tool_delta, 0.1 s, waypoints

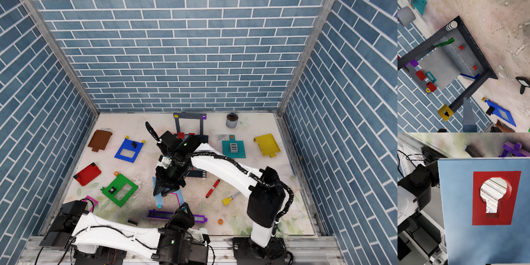R -151 659 260, -57 71 -40, 75 66 10, 23. L -68 711 218, 9 54 83, -57 72 -40, 36. Camera 875, -1 78 63, 100 2 0

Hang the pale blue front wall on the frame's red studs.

R500500499500500500477 L499500516502498500499
